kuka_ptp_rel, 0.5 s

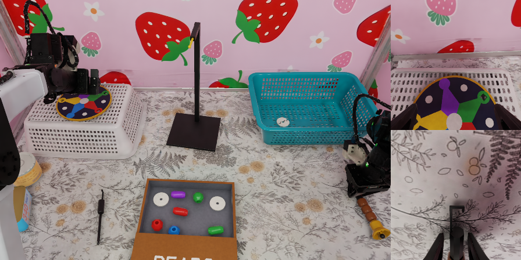R joints -20 111 69 -48 0 -26, 319 -420 15, 1 1 -100, 10 -99 0, 32. L joints 4 120 99 -19 5 5, 583 331 171, 77 -3 -64, -5 -100 0, 94. Camera -119 0 714, 69 1 -73, 1 -100 0

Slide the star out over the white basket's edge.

R: PTP_REL {A1 0.01, A2 -0.09, A3 0.09, A4 -0.13, A5 0.12, A6 0.01}
R: GRIP(27.9)
L: GRIP(95.0)
